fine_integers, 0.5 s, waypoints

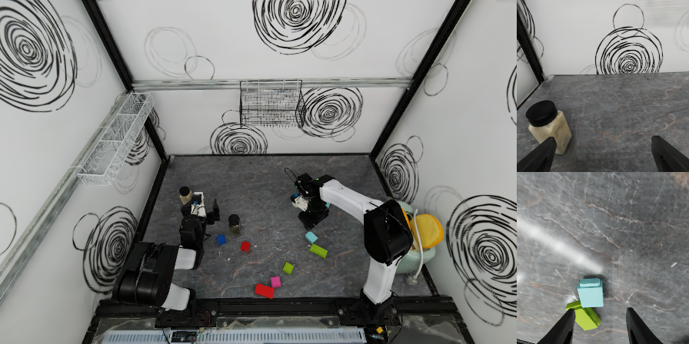R 296 -153 66, -6 -6 -100, 59 -81 1, 50. L 368 283 128, 99 2 -16, 1 -100 -3, 92. Camera -125 65 894, 65 0 -76, -1 -100 0
29632,-15329,6640,29487,9644,-1200,4955,36841,28291,12767,-23659,219,-20153,9240

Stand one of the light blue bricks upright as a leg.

27677,-15229,5747,28501,10459,-3884,4875,36842,28300,12769,-23657,216,-20153,9240
